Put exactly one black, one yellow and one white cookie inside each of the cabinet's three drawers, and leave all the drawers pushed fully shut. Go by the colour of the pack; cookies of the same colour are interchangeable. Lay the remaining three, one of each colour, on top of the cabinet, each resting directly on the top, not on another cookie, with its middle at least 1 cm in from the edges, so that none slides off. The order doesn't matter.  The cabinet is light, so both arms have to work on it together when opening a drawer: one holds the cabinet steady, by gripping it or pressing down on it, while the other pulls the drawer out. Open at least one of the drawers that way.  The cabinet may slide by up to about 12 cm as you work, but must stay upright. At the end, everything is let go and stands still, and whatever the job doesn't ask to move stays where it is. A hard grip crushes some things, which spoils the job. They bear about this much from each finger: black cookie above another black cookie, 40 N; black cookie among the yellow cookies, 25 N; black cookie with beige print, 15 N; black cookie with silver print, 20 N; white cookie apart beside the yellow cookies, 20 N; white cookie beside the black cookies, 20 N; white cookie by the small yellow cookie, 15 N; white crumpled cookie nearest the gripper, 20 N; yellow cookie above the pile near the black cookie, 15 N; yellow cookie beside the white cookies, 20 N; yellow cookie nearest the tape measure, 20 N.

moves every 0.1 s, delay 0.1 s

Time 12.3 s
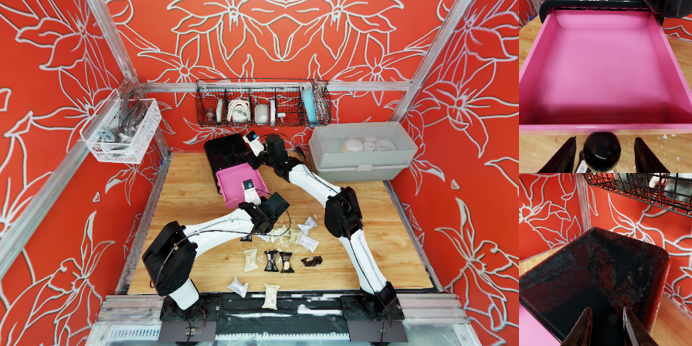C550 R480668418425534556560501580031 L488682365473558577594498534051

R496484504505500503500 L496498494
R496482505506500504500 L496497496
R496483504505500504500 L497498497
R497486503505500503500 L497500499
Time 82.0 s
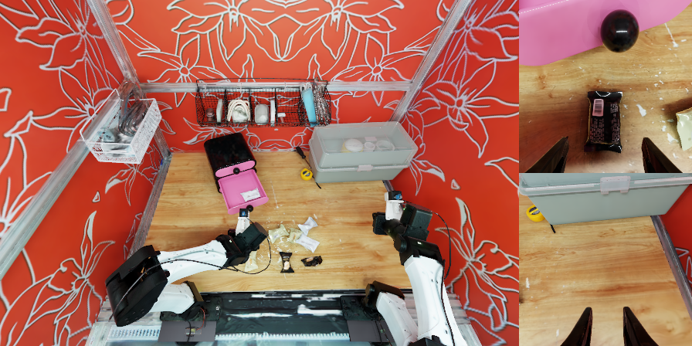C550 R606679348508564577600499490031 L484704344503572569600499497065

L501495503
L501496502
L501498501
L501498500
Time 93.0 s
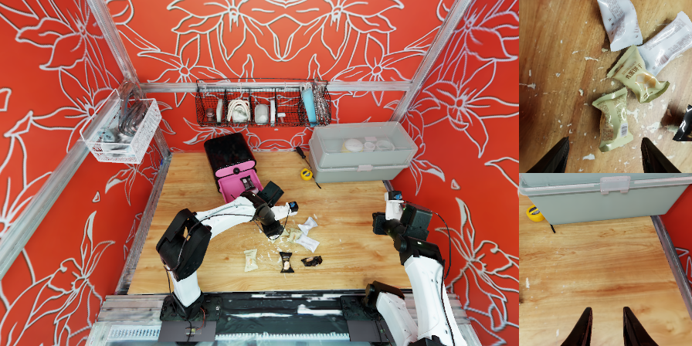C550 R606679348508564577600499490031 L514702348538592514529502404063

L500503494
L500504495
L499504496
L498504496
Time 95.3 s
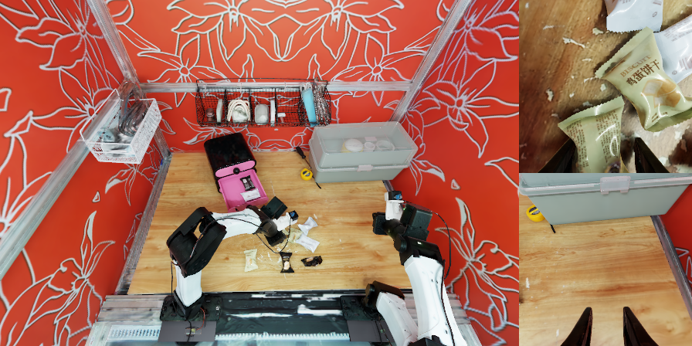C550 R606679348508564577600499490031 L517717345536592516543498410049

L500498505502498500495
L500499503501499500495
L500499502501499500495
L500499501500500500495
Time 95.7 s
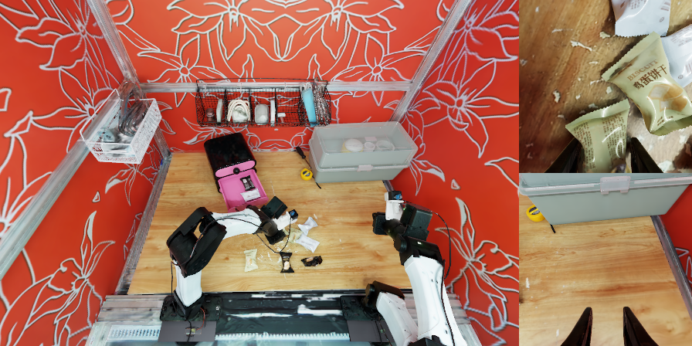C550 R606679348508564577600499490031 L517717346536592518545500411042

L500499500500500500495
L501499500500500500495
L500499500500500500495
L500499500500500500495
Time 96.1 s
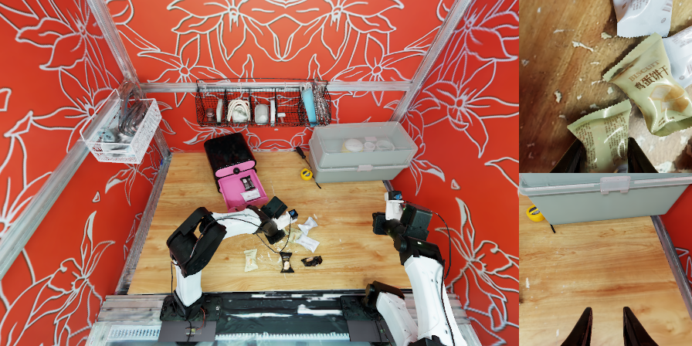C550 R606679348508564577600499490031 L517717346536592518545500411037

L500499500500500500495
L500499500500500500509
L499488499
L499477498
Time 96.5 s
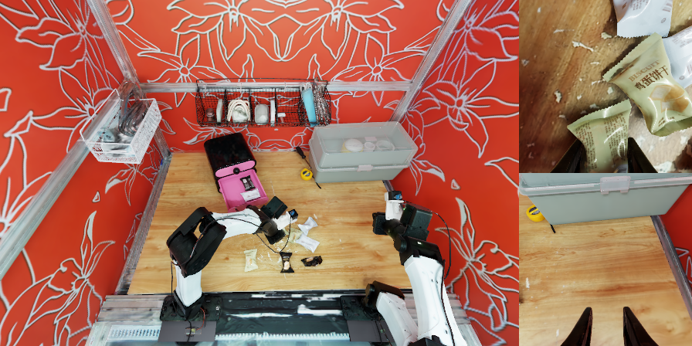C550 R606679348508564577600499490031 L517717346536592518545500411037

L500466499
L502456501
L503461502
L501474501
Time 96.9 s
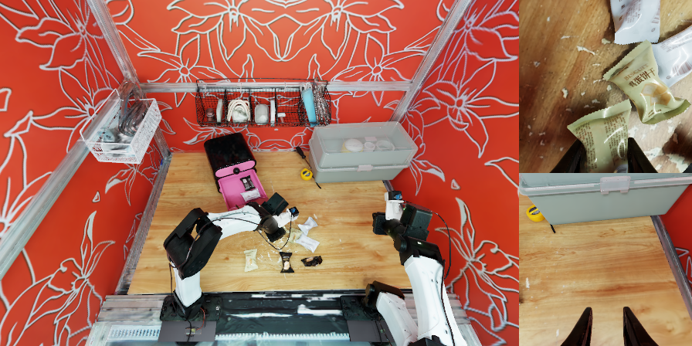C550 R606679348508564577600499490031 L518709346536592518545500411037

L498487498
L498492498
L500491500
L501490501
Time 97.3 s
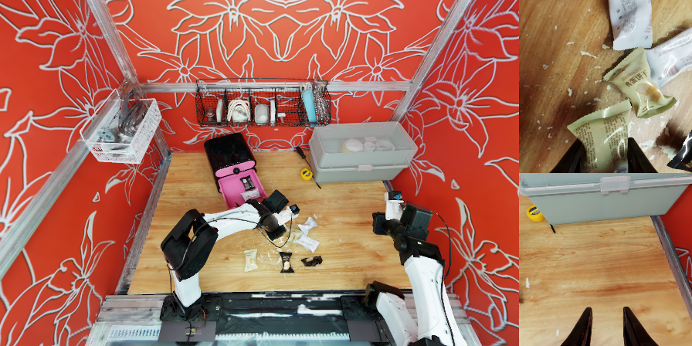C550 R606679348508564577600499490031 L517708345534593517545499411037

L502490501
L502490502
L502492502
L501496501
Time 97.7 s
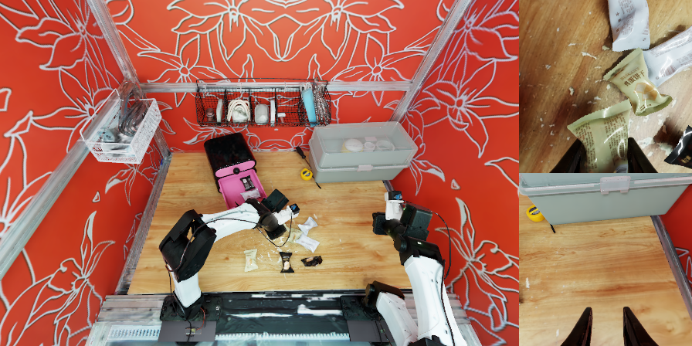C550 R606679348508564577600499490031 L517706346535592518545500411037

hold
hold
hold
L498481499
L496462499500501500500
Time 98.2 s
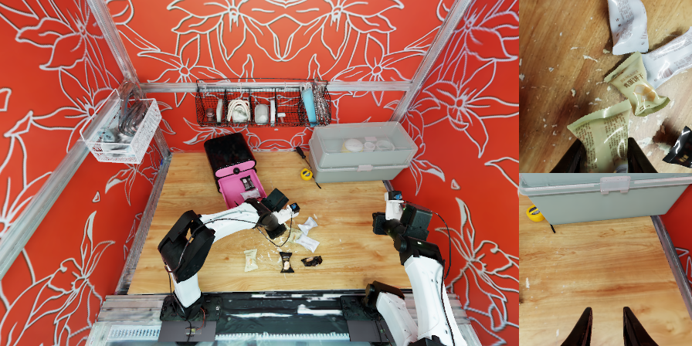C550 R606679348508564577600499490031 L517705346535592518545500411037

L486441506501503501500
L475431512502506502500
L456445524503508505500
L443465531502510507500
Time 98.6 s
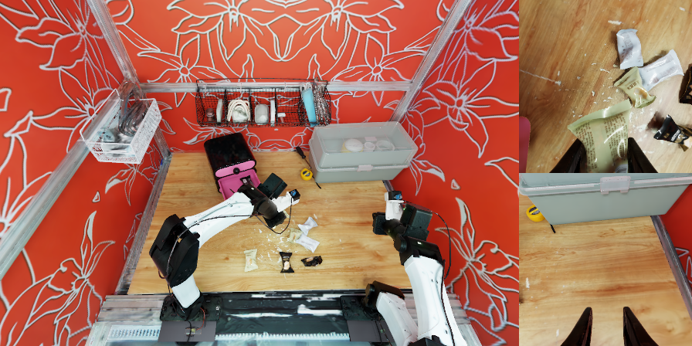C550 R606679348508564577600499490031 L510680355538589525544506411037

L435488537503512509500
L436499543504513508500
L440510548507513506500
L445519553508513505500
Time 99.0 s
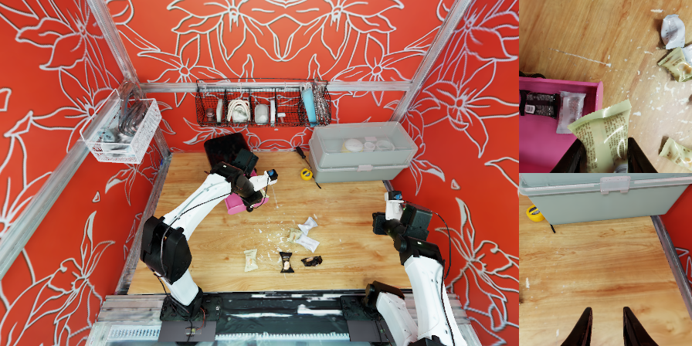C550 R606679348508564577600499490031 L490675369533589530542515410037

L449531553508512504500
L453535554508511504500
L470536545507508501500
L484536535505506500500
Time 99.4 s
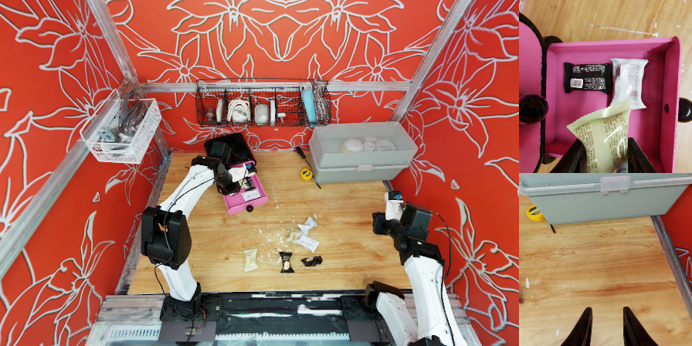C550 R606679348508564577600499490031 L470683385528589535538523410037

L497537520500505499500
L500543509495504498500
L502538501494503498500
L502531498494503498500
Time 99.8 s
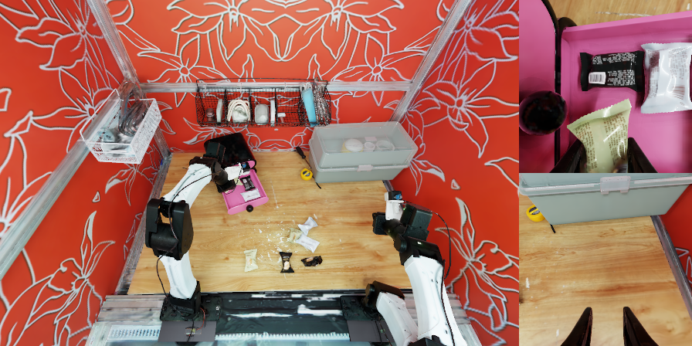C550 R606679348508564577600499490031 L468690390529589536536524410037

L502521498496503498500
L503517499497503498500
L502517499497502498500
L502517499496502498500
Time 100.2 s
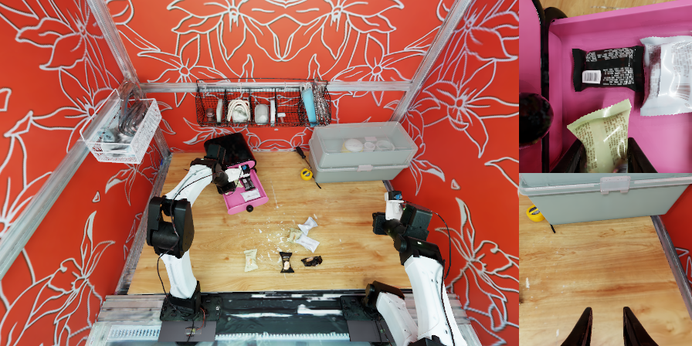C550 R606679348508564577600499490031 L468691390529589535536524410037

L502516498496502499500
L501512497497501499500
L501506498
hold
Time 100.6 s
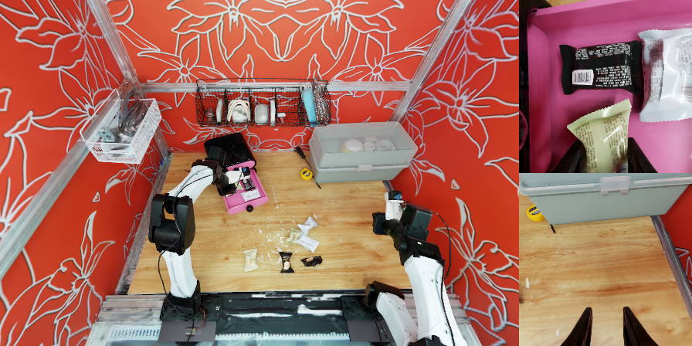C550 R606679348508564577600499490031 L469696389531590531535520408037

L500498501
L500498500
hold
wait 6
L499498500500500500531
